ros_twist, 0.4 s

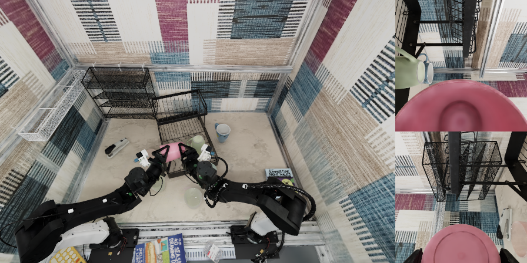R 304 4 229, 84 55 0, 0 -1 -100, 67. L 290 63 230, 87 -49 -1, 1 0 100, 77. Camera -116 -62 882, 63 -1 -78, -3 -100 -1

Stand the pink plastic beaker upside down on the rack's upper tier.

right_twist: {linear: {x: 0.004, y: -0.002, z: 0.000}, angular: {x: 0.00, y: 0.00, z: 0.00}}
right_gripper: {position: 0.026}
left_twist: {linear: {x: 0.002, y: 0.000, z: 0.001}, angular: {x: 0.00, y: 0.00, z: 0.00}}
left_gripper: {position: 0.035}
